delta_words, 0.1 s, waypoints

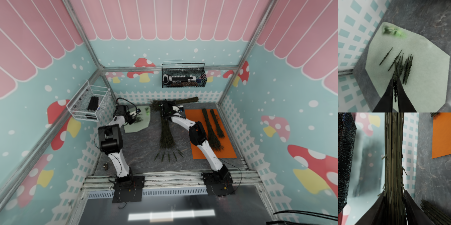R 64 701 710, 48 18 86, 10 96 -25, 37. L -308 800 611, 18 76 62, 61 41 -67, 6. Camera 884, 1 76 65, 100 -2 0

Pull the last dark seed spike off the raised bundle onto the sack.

R right 2 down 1 away 2 tipaway 0 close 37 L left 8 up 8 away 6 tipaway 1 cw 2 tipright 1 close 6
